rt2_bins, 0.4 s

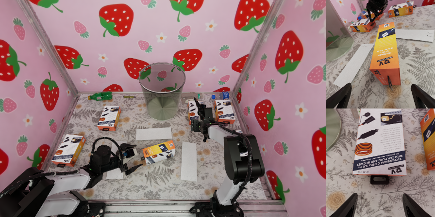R 428 -276 72, 63 -2 -78, -3 -100 0, 71. L 228 73 93, 45 -80 -39, -89 -37 -26, 94. Camera -116 -57 885, 63 0 -77, -1 -100 0

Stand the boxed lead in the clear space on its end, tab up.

0 128 128 128 128 128 128 60 137 136 119 120 152 133 1
